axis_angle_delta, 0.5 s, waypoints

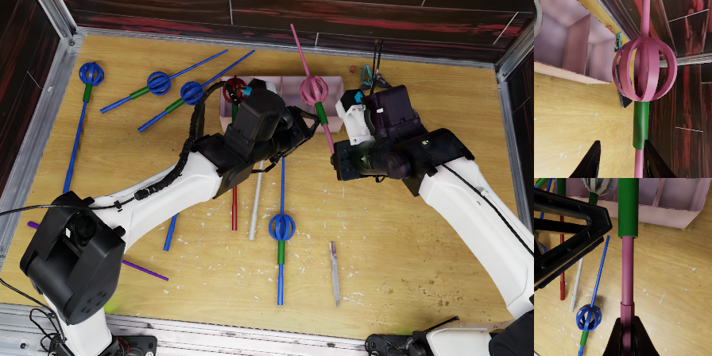R 335 -139 171, 38 35 -86, 27 -93 -25, 11. L 406 -85 174, 55 -67 -49, 8 -54 84, 39. Camera 1 6 846, 40 -2 -92, 0 -100 2

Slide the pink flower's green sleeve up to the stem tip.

right position: -0.1 0.0 -0.1; rotation: 0.16 0.72 0.67 0.2; gripper: 0.9
left position: 1.4 -2.6 0.2; rotation: -0.44 -0.87 0.20 3.3; gripper: 4.0
